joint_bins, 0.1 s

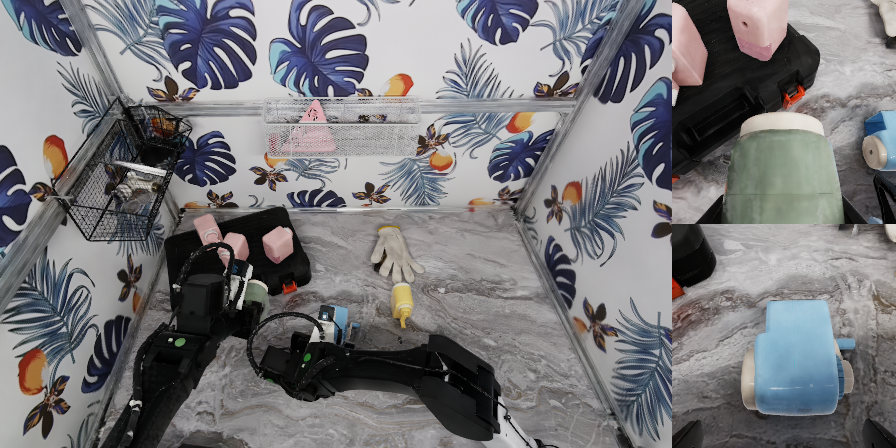R joints 71 127 93 -47 50 80, 271 72 67, 76 -16 -63, -23 -97 -3, 92. L joints -10 57 44 -29 7 4, 301 237 183, 71 -23 -67, -29 -96 3, 56. Camera -96 56 872, 67 -1 -74, -2 -100 0

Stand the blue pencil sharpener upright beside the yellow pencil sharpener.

128 128 128 128 128 128 255 129 126 127 128 126 126 42
